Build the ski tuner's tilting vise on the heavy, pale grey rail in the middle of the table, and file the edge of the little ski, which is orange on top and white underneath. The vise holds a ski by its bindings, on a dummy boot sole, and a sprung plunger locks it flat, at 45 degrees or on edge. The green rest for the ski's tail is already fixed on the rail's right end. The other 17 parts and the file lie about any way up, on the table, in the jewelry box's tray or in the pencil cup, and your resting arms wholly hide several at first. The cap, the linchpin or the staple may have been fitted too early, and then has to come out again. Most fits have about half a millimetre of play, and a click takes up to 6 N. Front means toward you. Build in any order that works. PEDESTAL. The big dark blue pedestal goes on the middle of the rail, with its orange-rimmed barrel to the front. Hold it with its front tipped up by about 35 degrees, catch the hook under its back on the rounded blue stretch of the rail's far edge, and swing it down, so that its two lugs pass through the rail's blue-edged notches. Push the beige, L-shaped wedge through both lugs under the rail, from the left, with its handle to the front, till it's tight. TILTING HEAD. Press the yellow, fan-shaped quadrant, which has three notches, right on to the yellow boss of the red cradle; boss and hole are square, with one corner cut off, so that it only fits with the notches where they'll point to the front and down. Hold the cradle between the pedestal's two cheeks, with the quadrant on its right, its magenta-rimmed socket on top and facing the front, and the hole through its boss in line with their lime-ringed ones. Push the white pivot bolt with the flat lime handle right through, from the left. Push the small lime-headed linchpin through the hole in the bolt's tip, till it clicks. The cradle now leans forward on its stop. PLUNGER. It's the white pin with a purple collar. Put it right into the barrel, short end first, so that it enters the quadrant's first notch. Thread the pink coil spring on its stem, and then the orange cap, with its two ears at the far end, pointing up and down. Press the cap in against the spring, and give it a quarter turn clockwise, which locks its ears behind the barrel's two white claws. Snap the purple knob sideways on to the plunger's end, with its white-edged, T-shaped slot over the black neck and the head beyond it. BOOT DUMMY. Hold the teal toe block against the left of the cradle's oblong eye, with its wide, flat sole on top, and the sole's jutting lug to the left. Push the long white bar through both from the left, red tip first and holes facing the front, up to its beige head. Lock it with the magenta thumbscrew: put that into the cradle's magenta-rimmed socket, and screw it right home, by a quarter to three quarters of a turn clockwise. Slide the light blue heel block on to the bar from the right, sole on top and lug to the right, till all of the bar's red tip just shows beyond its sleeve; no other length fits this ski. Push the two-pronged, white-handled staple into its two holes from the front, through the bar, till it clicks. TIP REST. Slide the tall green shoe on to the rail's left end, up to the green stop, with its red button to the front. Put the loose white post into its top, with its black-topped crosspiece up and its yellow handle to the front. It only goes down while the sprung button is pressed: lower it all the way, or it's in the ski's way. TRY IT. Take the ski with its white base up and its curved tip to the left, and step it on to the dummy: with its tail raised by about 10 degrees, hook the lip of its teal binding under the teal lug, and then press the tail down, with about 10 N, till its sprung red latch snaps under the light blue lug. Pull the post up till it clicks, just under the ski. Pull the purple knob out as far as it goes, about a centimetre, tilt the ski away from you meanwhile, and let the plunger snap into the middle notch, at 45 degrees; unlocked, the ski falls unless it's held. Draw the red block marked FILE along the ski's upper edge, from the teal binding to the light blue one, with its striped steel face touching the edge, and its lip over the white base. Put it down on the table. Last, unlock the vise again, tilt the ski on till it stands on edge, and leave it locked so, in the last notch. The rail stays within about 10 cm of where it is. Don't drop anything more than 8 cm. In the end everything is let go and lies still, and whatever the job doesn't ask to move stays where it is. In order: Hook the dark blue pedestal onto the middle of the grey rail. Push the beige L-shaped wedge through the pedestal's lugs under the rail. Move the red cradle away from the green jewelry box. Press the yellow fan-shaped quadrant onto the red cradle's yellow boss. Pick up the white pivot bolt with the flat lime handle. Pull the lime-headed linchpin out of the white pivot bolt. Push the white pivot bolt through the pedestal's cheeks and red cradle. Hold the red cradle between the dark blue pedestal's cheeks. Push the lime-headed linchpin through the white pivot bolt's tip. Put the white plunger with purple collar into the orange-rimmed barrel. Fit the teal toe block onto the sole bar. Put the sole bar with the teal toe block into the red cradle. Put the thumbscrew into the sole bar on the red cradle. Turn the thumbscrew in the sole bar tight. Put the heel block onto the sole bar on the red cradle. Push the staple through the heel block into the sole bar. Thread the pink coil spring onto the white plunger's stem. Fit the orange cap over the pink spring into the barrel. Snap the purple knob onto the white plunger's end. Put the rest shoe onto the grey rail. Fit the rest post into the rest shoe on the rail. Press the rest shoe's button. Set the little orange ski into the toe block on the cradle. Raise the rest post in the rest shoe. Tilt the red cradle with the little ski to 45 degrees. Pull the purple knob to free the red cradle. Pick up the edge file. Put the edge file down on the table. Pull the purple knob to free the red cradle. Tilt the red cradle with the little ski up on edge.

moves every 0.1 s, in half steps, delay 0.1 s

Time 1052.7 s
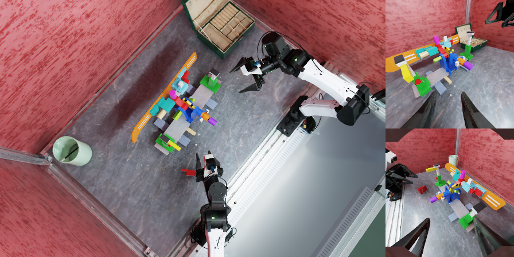C578 R539770353416541465460497592077 L508786288476526594597504523041

R505504491 L506458508516500490500
R505502491 L506458508514502494500
R504498493 L504458508513502498500
R504496495 L504458508513502500500
R504498495 L504464506511502499500
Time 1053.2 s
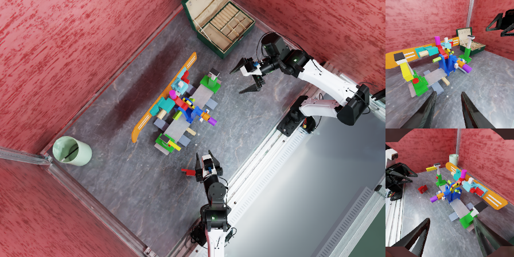C578 R539770352416541465460497592077 L508783288477523594597499524041

R503500497 L503478503506502500500
R503500497 L501494503
hold
hold
hold
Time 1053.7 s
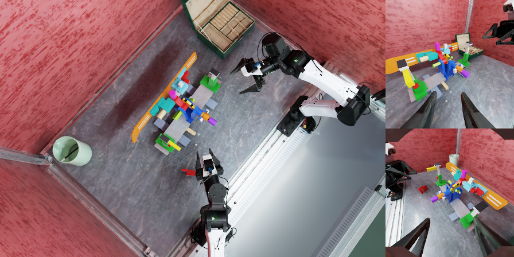C578 R539770352416541464460498592077 L508780289478521595597498523041

hold
hold
L491524516496504507460
L481548532493508515460
L474568542489512520481
